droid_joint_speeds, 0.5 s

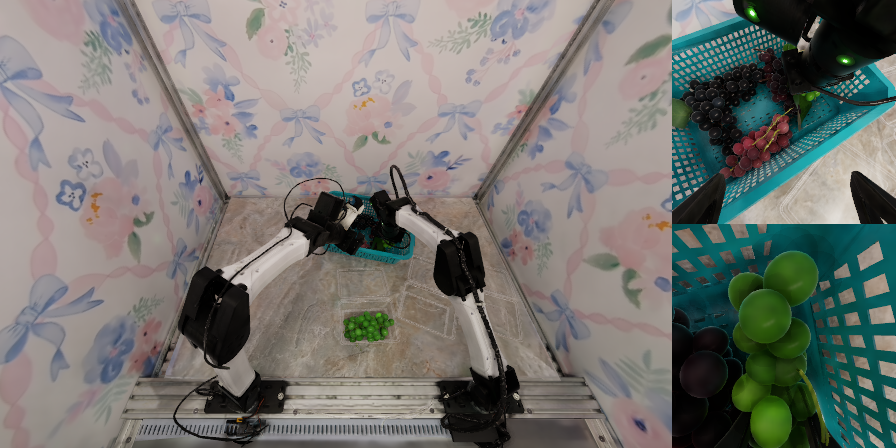R joints 24 143 125 -61 18 50, 505 -140 30, 28 -21 -94, -48 -88 5, 29. L joints -30 101 82 -26 11 8, 408 25 184, 49 -52 -70, -69 -72 5, 87. Camera -49 74 797, 63 0 -78, 0 -100 0

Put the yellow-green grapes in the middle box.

[0.00, 0.00, 0.19, -0.20, 0.00, 0.00, 0.74, 0.00, 0.00, 0.00, 0.00, 0.00, 0.00, 0.06]
